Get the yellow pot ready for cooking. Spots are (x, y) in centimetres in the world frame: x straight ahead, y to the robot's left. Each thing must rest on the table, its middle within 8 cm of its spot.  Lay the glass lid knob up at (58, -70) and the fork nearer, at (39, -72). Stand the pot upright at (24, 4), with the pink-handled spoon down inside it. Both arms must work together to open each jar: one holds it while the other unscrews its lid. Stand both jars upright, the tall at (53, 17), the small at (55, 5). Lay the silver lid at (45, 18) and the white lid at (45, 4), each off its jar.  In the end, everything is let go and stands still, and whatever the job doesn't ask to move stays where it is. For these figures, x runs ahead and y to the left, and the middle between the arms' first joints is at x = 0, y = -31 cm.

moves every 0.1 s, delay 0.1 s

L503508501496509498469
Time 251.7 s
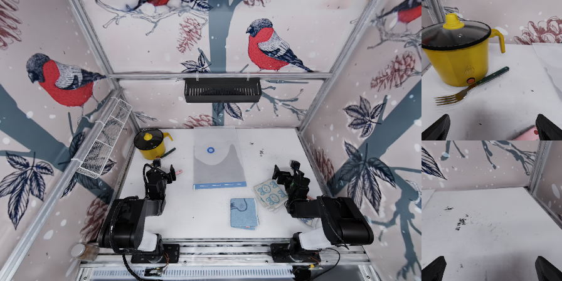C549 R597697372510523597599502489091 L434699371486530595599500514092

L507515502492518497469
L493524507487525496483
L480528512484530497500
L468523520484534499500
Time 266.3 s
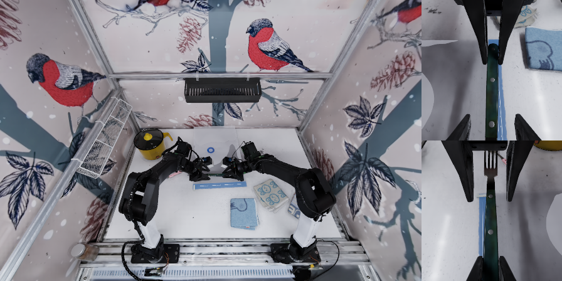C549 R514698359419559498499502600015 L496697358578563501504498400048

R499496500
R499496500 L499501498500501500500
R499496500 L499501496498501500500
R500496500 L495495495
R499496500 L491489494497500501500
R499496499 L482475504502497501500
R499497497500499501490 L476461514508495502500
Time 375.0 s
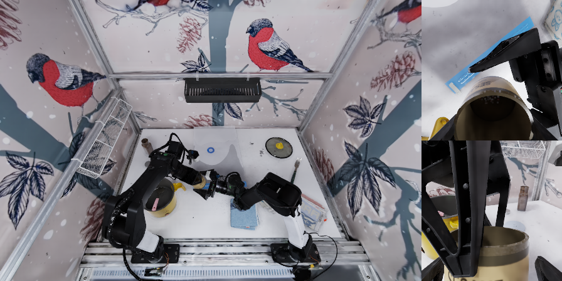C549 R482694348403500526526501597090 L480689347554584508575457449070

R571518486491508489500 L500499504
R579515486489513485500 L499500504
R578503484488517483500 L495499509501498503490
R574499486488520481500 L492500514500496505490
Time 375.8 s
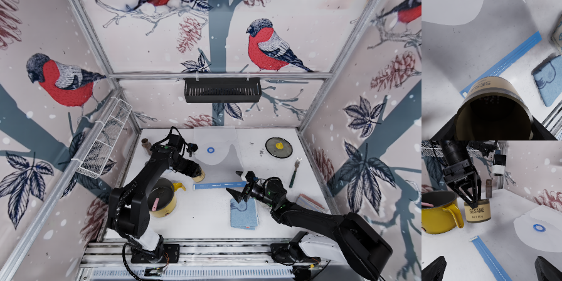C549 R524677342416512553553499585091 L478687359549586514580462454070

R535537496483513484500 L443513563496472521490
R526536497485510486500 L438519559495471521490
R516532499488506489500 L434523555493470522490
R510526499491504492500 L433524552493470522490
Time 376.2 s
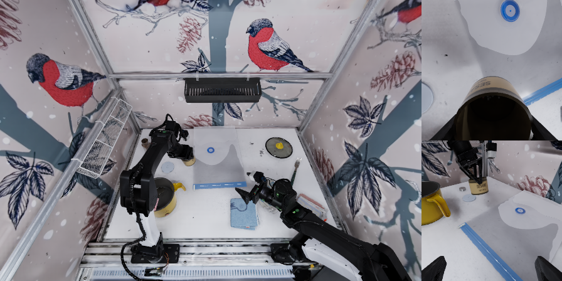C549 R534679341425524562563499577091 L464690382530592523594475477070

R506521500493502494500 L435524552494471521490
R504516500494502496500 L436524550495472520490
R503514501495502496500 L440524546497476516490
R503513501496501497500 L443526540499480513490
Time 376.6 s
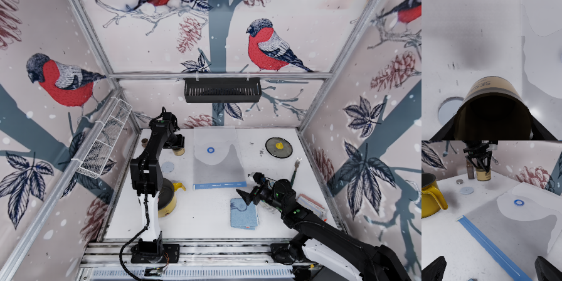C549 R535682340427529562564500576091 L448696403510596527599489503070

R502511501496501497500 L451531521497486510490
R501508500497501498500 L458535508496491508490
R500505499 L472534497495495507490
L482531496497497506490
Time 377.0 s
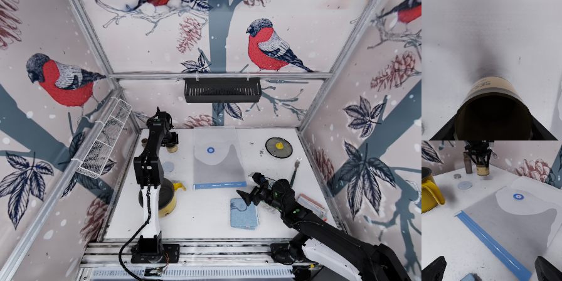C549 R536684341428532562566501576091 L436705412501596527599494515070

L488527496497498506490
L490519497498498506490
L490507501501499506490
L490506500500499505490
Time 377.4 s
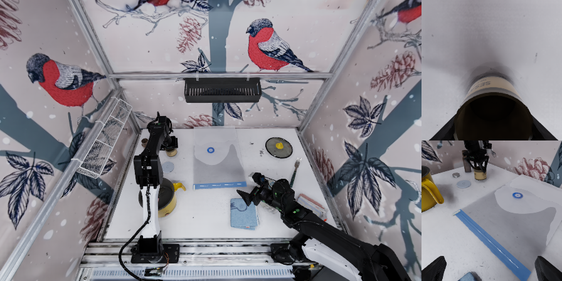C549 R537685341429533562566501575091 L435712411501597524599495516070

L490505498499499505490
L490502498499498505490
L490502498499498505490
L490502498499498505490
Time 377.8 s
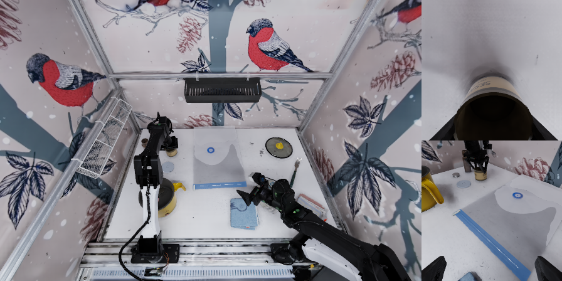C549 R536685341429533562566501575091 L435713411500597524599496516070

L491502498499499505490
L493502498499499504490
L496502498
L497502498
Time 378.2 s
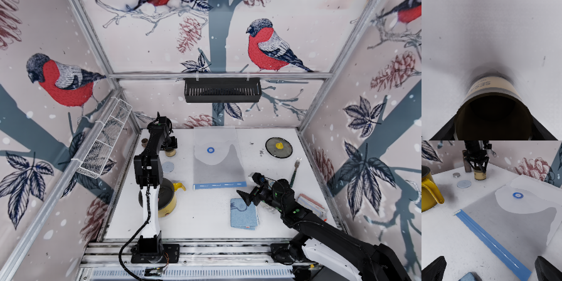C549 R536685341429533562566501575091 L433713411496597524599499517070

L499502498
hold
hold
hold
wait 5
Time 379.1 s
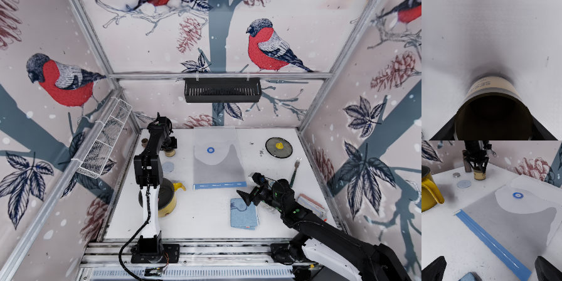C549 R536685341429533562566501575091 L432713411495597524598500517070

hold
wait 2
L500501499500500499523
L500501499500500500523
L500501499500500500520
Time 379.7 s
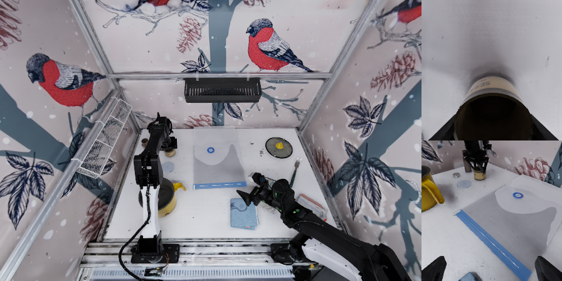C549 R536685341429533562566501575091 L432714410495597523598501518081

L500494503
L500493505
L500493504
L500494503502500500500
L500494501501500500500
L501487499
L501480496500500499500
L502461498504501500500
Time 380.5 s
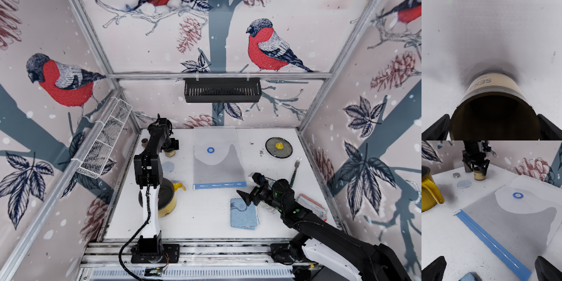C549 R536685341429533562566501575091 L432715409495598521598501518091

L503442501509501500500
L505432486513504500500
L508428471515506500500
L511437455516509501500
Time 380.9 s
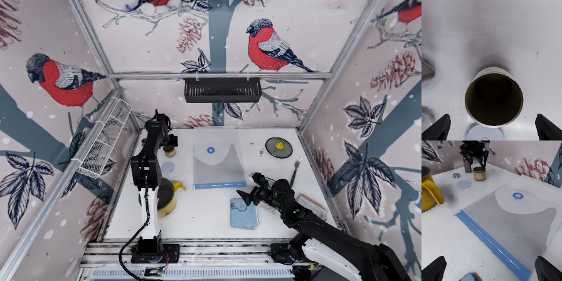C549 R536684341429533562566501575091 L433703406495596527599500517091

L513448455518511501500
L513464464517511501500
L513473473515511501500
L511481487512509500500
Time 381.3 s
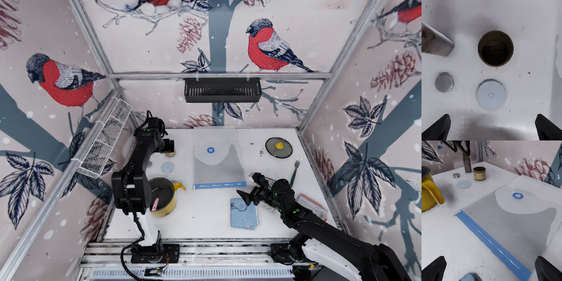C549 R536684341429533562566501575091 L434686388495592539599501510091

L511487493509507500500
L510492501506506500500
L509496503504505499500
L509497503503504499500
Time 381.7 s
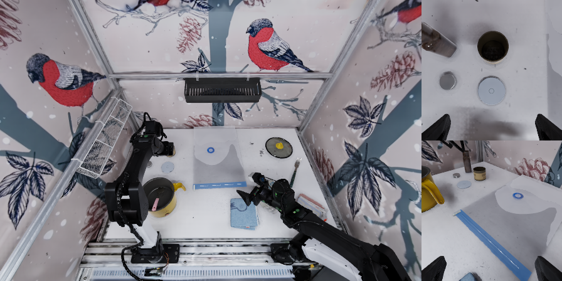C549 R536684341429533562566501575091 L434683384496589546600501506091

L508498503503504499500
L508498502502503499500
L508498502502503499500
L507497501502503499500
